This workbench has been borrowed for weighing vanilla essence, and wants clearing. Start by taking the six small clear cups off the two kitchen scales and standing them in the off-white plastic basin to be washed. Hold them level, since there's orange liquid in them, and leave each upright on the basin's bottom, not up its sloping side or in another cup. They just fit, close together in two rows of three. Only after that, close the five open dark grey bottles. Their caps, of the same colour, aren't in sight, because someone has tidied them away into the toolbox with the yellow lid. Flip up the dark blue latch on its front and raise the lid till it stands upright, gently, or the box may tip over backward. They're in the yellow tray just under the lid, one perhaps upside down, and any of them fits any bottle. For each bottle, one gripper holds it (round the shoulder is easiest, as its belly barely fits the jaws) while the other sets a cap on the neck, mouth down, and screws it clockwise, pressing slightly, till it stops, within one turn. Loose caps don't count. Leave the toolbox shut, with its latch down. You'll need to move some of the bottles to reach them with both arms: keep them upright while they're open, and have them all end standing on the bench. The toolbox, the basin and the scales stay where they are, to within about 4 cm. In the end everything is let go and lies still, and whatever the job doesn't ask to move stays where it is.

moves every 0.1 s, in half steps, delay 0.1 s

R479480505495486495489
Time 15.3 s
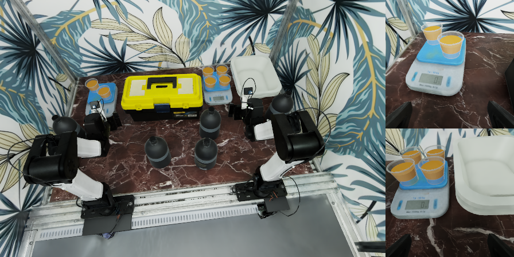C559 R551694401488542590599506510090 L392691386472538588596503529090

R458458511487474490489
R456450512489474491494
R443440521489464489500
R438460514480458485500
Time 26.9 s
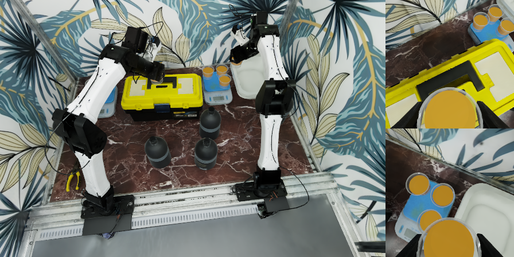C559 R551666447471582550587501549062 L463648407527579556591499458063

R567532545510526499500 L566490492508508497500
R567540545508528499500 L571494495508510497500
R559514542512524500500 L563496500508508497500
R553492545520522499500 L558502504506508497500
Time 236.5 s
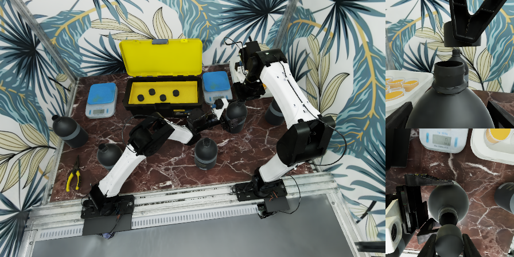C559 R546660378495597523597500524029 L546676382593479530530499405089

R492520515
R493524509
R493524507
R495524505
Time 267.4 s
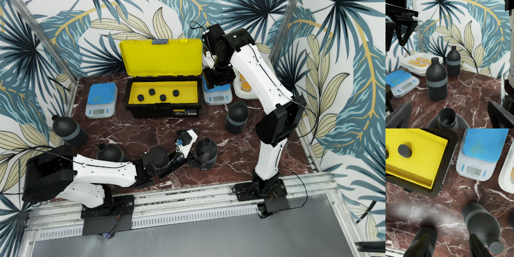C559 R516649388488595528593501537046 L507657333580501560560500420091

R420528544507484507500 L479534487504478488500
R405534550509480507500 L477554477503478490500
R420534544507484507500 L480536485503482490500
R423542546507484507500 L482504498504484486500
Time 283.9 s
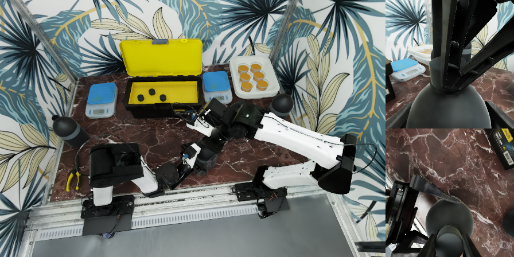C559 R509667337465590524553498585029 L509678336572497570570500428083

R505490511503564506500
R505490511501564506500
R505490511501564506500
R505488511501562506500
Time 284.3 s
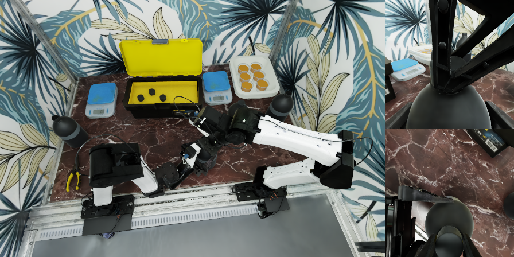C559 R509667337470590533571498570029 L509678336572497570570499428083

R505488509503562506500
R505488509503548506500
R503488508503532504500
R503488506501520504500
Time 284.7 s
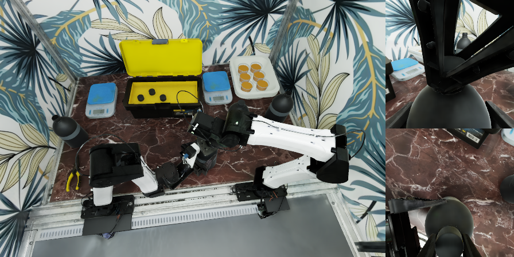C559 R509667336479590539587499550029 L509678336571497570570499429083

R501488506503512504500
R501488504504508503500
R499488504504506503500
R499488504
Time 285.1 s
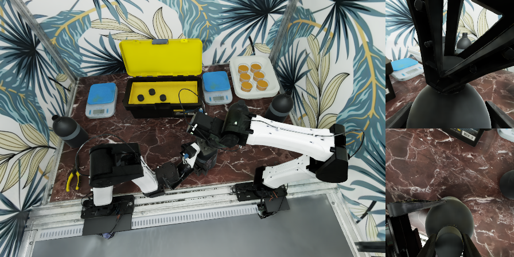C559 R509667336479590539588500547029 L509678336571498570570499429083

R499488504
R499490504
R499490504
R499490504
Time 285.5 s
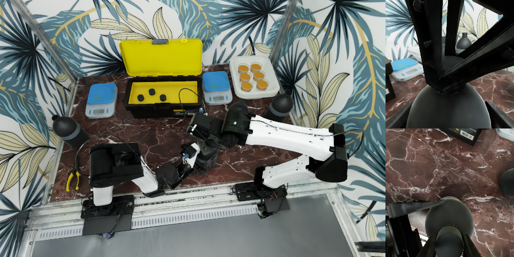C559 R510667336480590539589500545029 L510678336571498570570499428083

R499490504
R499490504
R497490506504500503516
R497490506504500503516
R497494506504500503511
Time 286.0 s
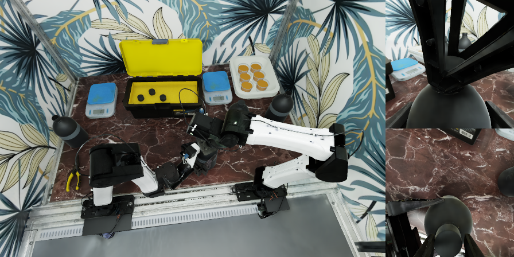C559 R510665336480590540589500545044 L510678336571498570570499429083

R497506506
R497512504
R497514504
R497512504
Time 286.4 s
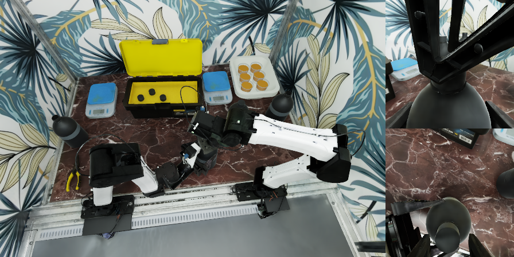C559 R510665337479589541589500545044 L510678336571498570570499429083

R498512502
R500508502489492491500
R500506500478484483500
R501502496467476477500
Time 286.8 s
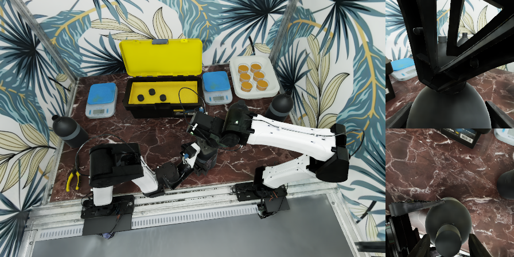C559 R510666337481590539588498547044 L510678336571498570570499429083

R500492488460470479500
R503492478457466476500
R508494473455464474500
R512496469453464472500
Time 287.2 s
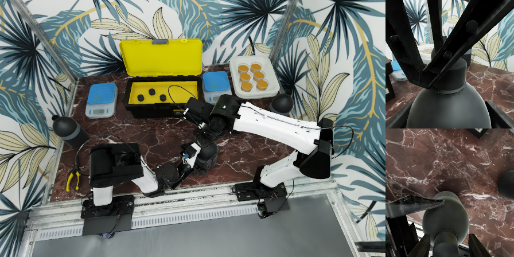C559 R509666339489596524582495557044 L510678336571498570570499429083

R514494468453464472500
R514494470464438479500
R516492470476414485500
R516492472483394492500
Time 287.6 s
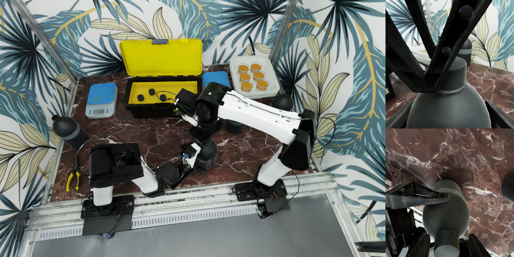C559 R509666339499600507563495577044 L510678336571498570570499429083

R511490477489384494500
R506490483490378497500
R506490485490376499500
R506490485490410499500
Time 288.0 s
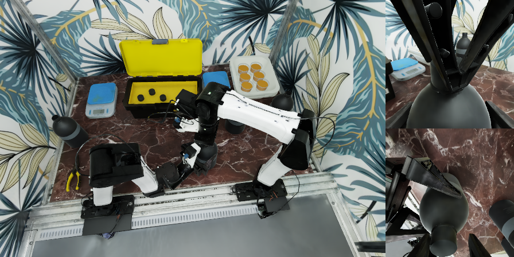C559 R509666339500600505512495599044 L510678336571498570570499429083

R506490485490444501500
R506490485490472501500
R506490485490488501500
R506490485490494501500
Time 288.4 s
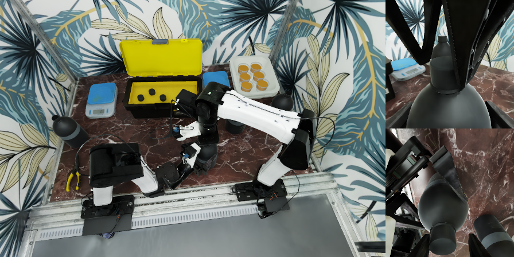C559 R509666339500600505488495599044 L510678336571498570570499429083

R506490485490498501500
R504490486492500501500
R502492488494502501500
R503496492
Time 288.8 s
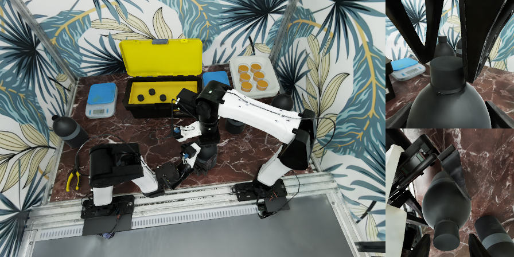C559 R509665338500600502487498599044 L509678336571497570570499429083

R501498496
hold
hold
hold
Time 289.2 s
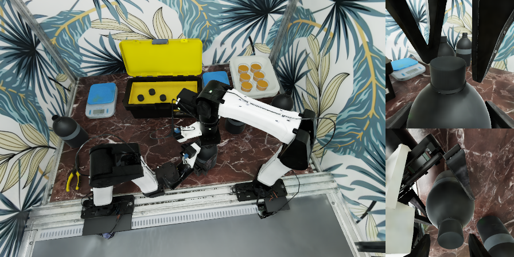C559 R510665337500600500487500599044 L509678336571497570570498429083

hold
R500500502502500500495
R500500502502500500495
R500506502502500500490
R500512502502500500490
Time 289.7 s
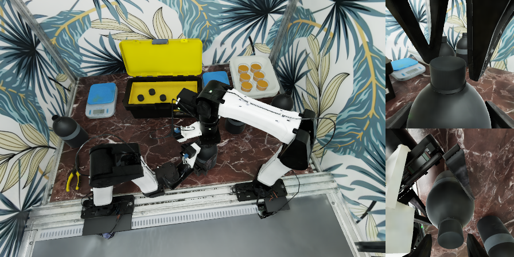C559 R510665337500600500487500599037 L509678336571497570570498429083

R500516502502500500490
R500516502502540500490
R502514500500578500490
R502514500500610498490
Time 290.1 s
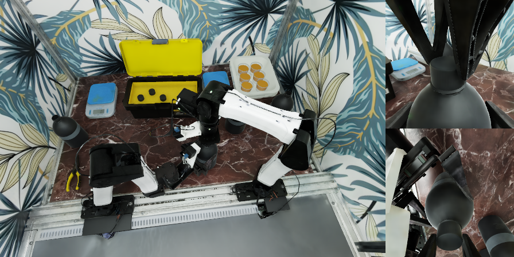C559 R510665337499600501501499600029 L509678336571497570570499429083

R502516500500626498495
R502516502498636498495
R502516502498644498495
R498516502498650498505 L502504500
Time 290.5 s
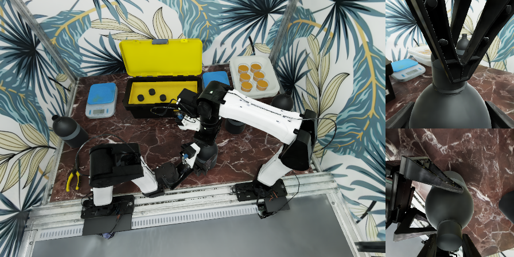C559 R511666336500600501553499585029 L509677336572496569569499428082

R497516504500658498500 L502506502
R496516503500666500500 L499506504
R495518505500676500500 L497506506498494500500
R493518507500640500500 L497506506498494500500
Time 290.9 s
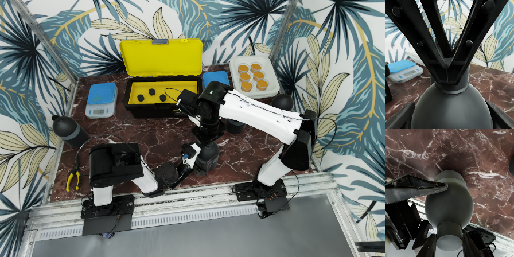C559 R511666335501600500592499540029 L510677336573496568568499427082

R493518505500598500500 L497506506498494500500
R493518505500568500500 L497506506498494502500
R493518507500550500500 L497506506498494502500
R493518505500538500500 L497506506
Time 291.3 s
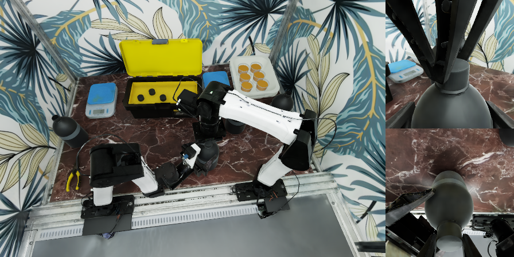C559 R511666335501600501599499511029 L510677336572496569569499428082

R493518505500530500500 L497506506
R494518503498524500500 L499506504
R496516501498518500500 L499506504
R496516499498512500500 L500506502
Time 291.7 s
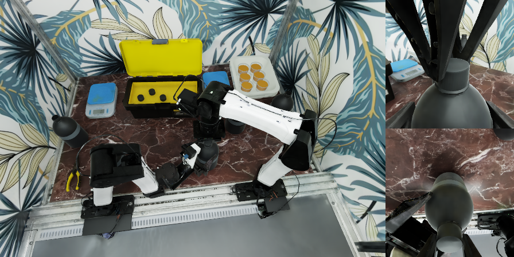C559 R511666335501600501600499502029 L510677336571496570570498428082

R496516499498508500500 L500504502
R496516499498506500500 L500504502
R494516499496506497500
R494516499496506497500
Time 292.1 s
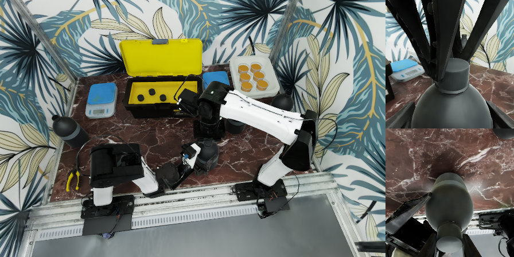C559 R511666335500600502600500501029 L510677336571496570570498428082

R494516499496506497500
R494516499496506497500
R494516499496504497500
R494516499
R494516499496504497518 L500502502500500500514
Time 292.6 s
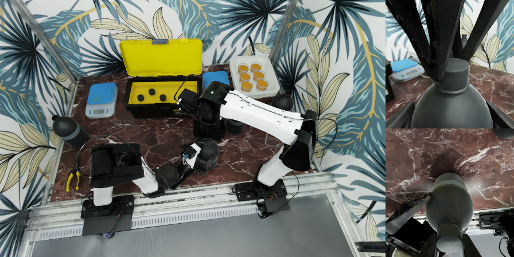C559 R511666335500600502600500500029 L510677336571496570570498428082

R494516499496504497518 L500502502500500500509
R496512499498498498512 L500502500500502500506
R502500502502494498500 L501492496
R504494503502492500500 L503486494504506499500
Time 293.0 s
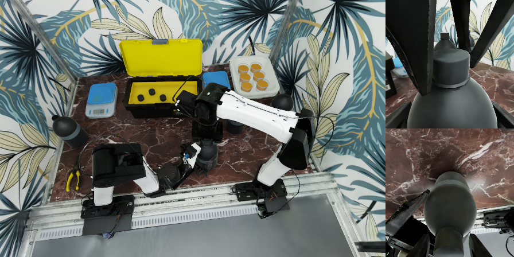C559 R509668335501600499600499494046 L509680337569499572572498431090

R504494501502492500500 L506482489504508497500
R504494499502492500500 L506480489505508495500
R504494499502494500500 L506480489505508495500
R504464499503496504500 L506480489503508494500
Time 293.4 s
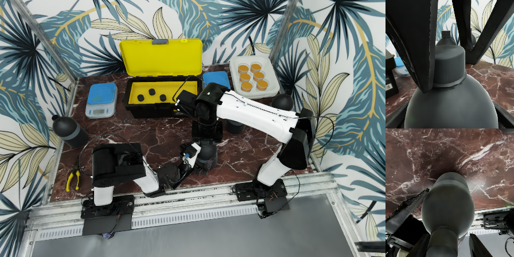C559 R509668336501600500600499496046 L509681338569500572572500431090

R502434498505498507500 L505480491503506492500
R503416496507498511500 L505478493503504492500
R505436495507468507500 L492454481501504492500
R513468490504440499500 L480430467501502492500
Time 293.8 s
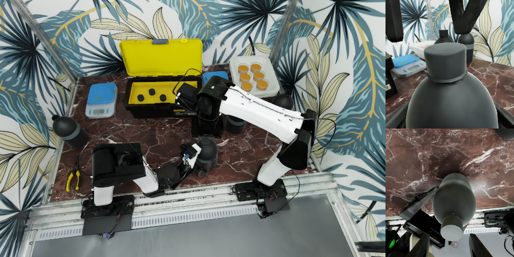C559 R508659336494600503600506500046 L509680337571500571571501429090

R513490492505416495500 L471414458501502492500
R507492495504430497500 L480444467
R507480507514452502500 L476468487495496507500
R510468517522474505500 L470478500492494515500
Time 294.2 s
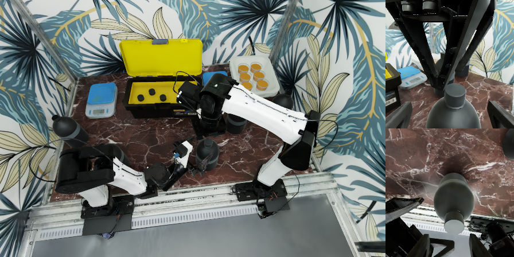C559 R509659336496600502596503529046 L504664333571492570570495429090

R515456526529486510500 L461462505490492515500
R511460526527492510500 L471474502491494511500
R508458531529496512500 L472486511488494517500
R507460537531498512500 L471494518483492520500
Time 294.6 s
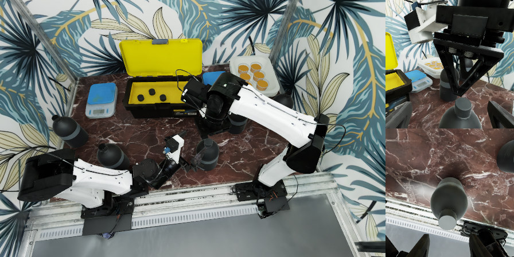C559 R512655338492599511592503538046 L497654333568494573573495431090

R508458543534500515500 L460470525482488518500
R505462537531500512500 L474466517487492508500
R507468539531502512500 L467476518484490512500
R510474546531502512500 L455496520480488518500
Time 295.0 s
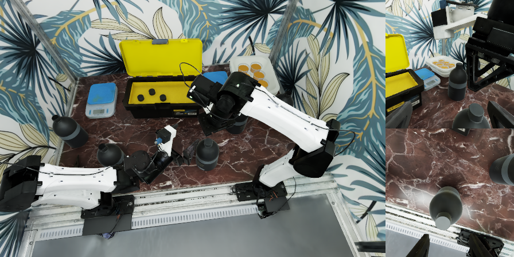C559 R513650340487597521591504541046 L491647336565498576576494435090

R511476552535502513500 L440484524476484517500
R508480543529502512500 L453478518481486510500
R506480545531500512500 L450488516481486510500
R507482551533502512500 L441508517476484515500
